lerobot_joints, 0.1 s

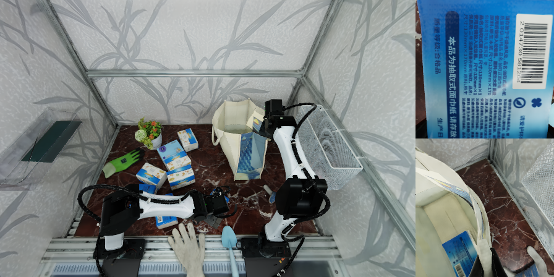R joints -1 97 99 -57 18 21, 426 -366 271, 53 -32 -78, -48 -88 3, 8. L joints -75 111 72 -37 -14 -39, 140 -69 41, 28 -16 -95, -56 -83 -3, 95. Camera -124 -60 881, 65 -1 -76, -1 -100 0
{"right_j1.pos": -1.0, "right_j2.pos": 96.9, "right_j3.pos": 98.6, "right_j4.pos": -57.0, "right_j5.pos": 17.5, "right_j6.pos": 20.9, "right_grip.pos": 8, "left_j1.pos": -74.9, "left_j2.pos": 110.6, "left_j3.pos": 71.7, "left_j4.pos": -37.1, "left_j5.pos": -13.6, "left_j6.pos": -39.4, "left_grip.pos": 100}

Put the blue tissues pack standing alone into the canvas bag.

{"right_j1.pos": -1.0, "right_j2.pos": 96.9, "right_j3.pos": 98.6, "right_j4.pos": -57.0, "right_j5.pos": 17.5, "right_j6.pos": 20.9, "right_grip.pos": 0, "left_j1.pos": -74.7, "left_j2.pos": 111.3, "left_j3.pos": 71.6, "left_j4.pos": -35.1, "left_j5.pos": -12.6, "left_j6.pos": -38.4, "left_grip.pos": 100}
